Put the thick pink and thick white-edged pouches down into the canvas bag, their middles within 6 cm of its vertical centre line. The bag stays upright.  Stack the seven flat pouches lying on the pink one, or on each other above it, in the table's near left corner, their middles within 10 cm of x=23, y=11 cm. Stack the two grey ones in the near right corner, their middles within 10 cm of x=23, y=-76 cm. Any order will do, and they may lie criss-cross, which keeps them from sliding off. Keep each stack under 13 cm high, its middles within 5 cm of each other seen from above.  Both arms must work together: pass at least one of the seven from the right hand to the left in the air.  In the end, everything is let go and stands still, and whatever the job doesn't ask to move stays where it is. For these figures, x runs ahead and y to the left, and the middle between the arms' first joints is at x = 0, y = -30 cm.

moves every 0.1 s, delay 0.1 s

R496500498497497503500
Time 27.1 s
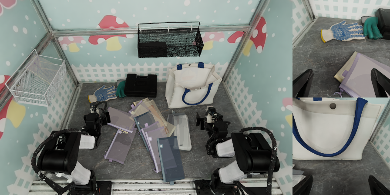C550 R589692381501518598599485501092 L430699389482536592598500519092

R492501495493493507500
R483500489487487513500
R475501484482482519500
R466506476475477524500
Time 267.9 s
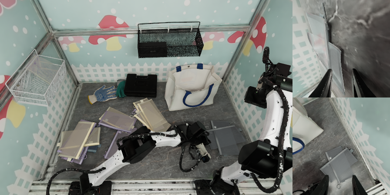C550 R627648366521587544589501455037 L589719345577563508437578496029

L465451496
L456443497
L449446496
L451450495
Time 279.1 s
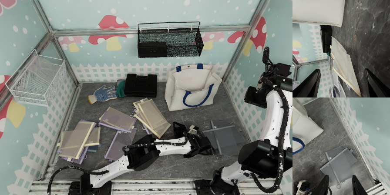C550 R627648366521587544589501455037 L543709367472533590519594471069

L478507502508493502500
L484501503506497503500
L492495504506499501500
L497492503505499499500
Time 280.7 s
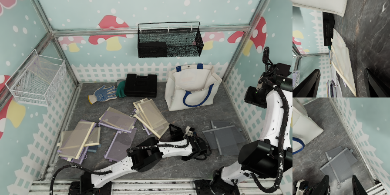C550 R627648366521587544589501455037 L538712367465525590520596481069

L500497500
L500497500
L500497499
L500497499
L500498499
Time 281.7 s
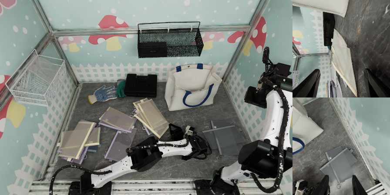C550 R627648366521587544589501455037 L538711367465526590520596480069

L493501519
L493503527
L497504522
L500503519502500497500
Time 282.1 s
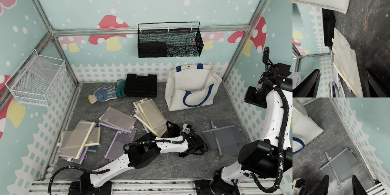C550 R627648366521587544589501455037 L534712372464526590517596479069

L503502517502501497500
L503501512502501498500
L502500509
L503500507502500497500
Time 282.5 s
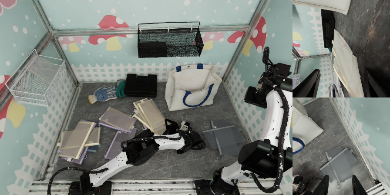C550 R627648366521587544589501455037 L533712376464526590517596479069

L503500504
L502500503
L501496503502500499500
L500492503
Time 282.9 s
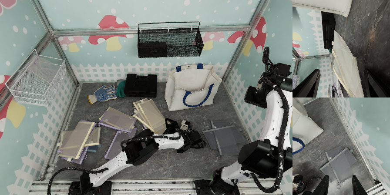C550 R627648366521587544589501455037 L533712377465526590518596479069

L501490502504500502483
L502487501506500504483
L502488501508501506469
L503488501510501507477
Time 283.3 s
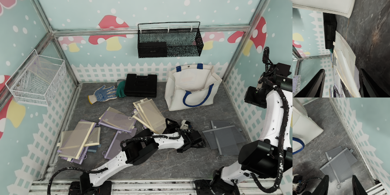C550 R627648366521587544589501455037 L534711377465524590516597480048

L503489502510501508467
L504488503511501508478
L504486502509500505480
L505484501507500502491
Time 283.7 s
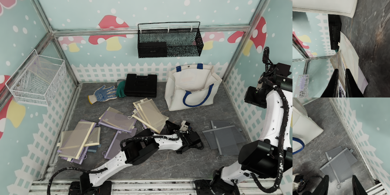C550 R627648366521587544589501455037 L533711378465516592506599486005

L506484501506499499500
L505487500505499498500
L504489500505499498500
L504490500504499499500
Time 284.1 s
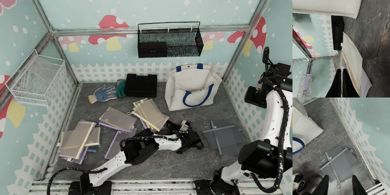C550 R627648366521587544589501455037 L533709379465513593505599488001

L504490499504500499500
L503492499503500499500
L502495499
hold
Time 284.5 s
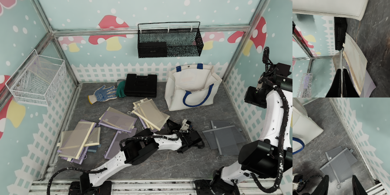C550 R627648366521587544589501455037 L534707379464511593506599491001

hold
hold
hold
hold
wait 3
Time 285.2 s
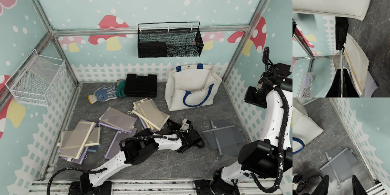C550 R627648366521587544589501455037 L534706379464510593506599491001

hold
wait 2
L505500493499501499500
L510501486498501499500
L515500480497502498500
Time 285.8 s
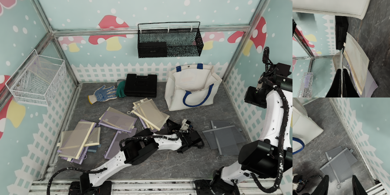C550 R627648366521587544589501455037 L534705379464510593506599491001

L518508474495502499500
L511525471492503504500
L506535471489502507500
L498540478487501506500
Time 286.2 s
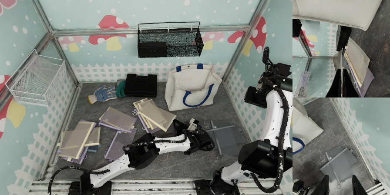C550 R627648366521587544589501455037 L542699372468513594516598492001

L497540485486500502500
L494541491486499500500
L495541494486499499500
L494537497488499500514
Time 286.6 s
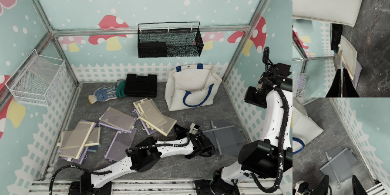C550 R627648366521587544589501455037 L543704368469522593517597483001

L494532499490499501509
L496525500490499499520
L497519501490499498513
L495517503490499498523
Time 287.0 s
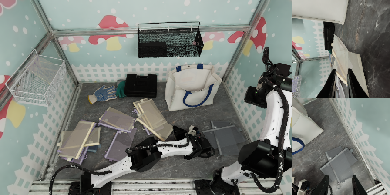C550 R627648366521587544589501455037 L543710367470529591518595476019

L494515504489499498516
L494511506489499497523
L495508506489499496516
L499505498492499497508
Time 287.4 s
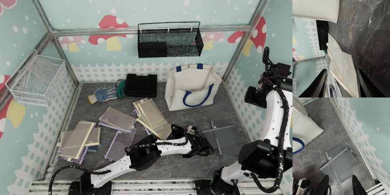C550 R627648366521587544589501455037 L541713368470536588520593469050

L502503490494500498500
L505502483494503499500
L506501479494505499500
L507490478494509500500
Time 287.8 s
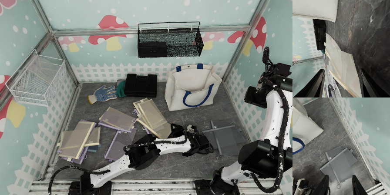C550 R627648366521587544589501455037 L541712367470540587521591465054

L509481481494511501500
L505473487493516502500
L502469491492521502500
L495470490490527504500
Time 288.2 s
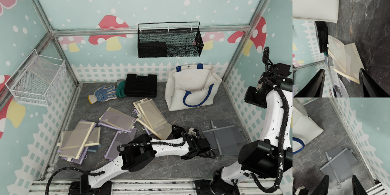C550 R627648366521587544589501455037 L540705361479543588514590459054

L497470491489532502500
L500474489489534501500
L503477488489534501500
L507485491491528501500
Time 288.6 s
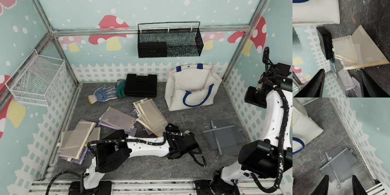C550 R627648366521587544589501455037 L533693356501551586497586449054

L509493492493523501500
L512503495494515501500
L511509497495510501500
L510509500496506500500
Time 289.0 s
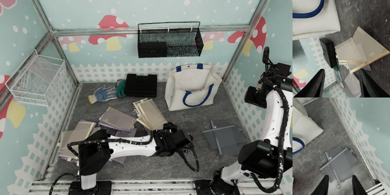C550 R627648366521587544589501455037 L532687354517555582486583446054

L508509500497504500500
L507508501497503499500
L506508501497502499500
L505508501
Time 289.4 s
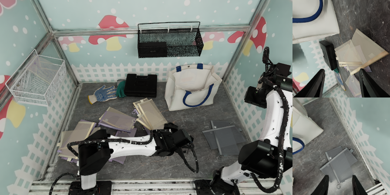C550 R627648366521587544589501455037 L534688354520557580484582446054

L504507500
L503507500
L502506500
L501505500
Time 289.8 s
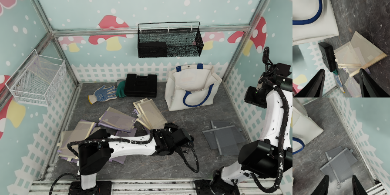C550 R627648366521587544589501455037 L535689354521558579484582445054

L501503500
hold
hold
hold
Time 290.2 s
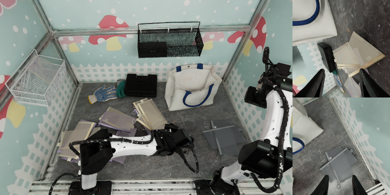C550 R627648366521587544589501455037 L535690354520558579483581444054

L500498500
L500498500
L500498500
L500498500
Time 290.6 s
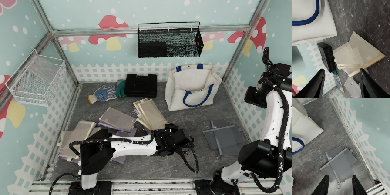C550 R627648366521587544589501455037 L535690354520558579483581444054

hold
L500498500
hold
hold
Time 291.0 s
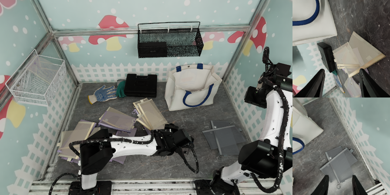C550 R627648366521587544589501455037 L535690354520558579484581444054

hold
hold
hold
hold
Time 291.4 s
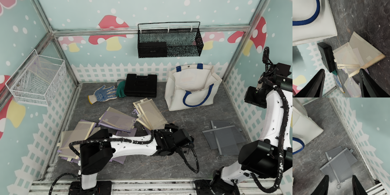C550 R627648366521587544589501455037 L535690354520558579484581444054

done
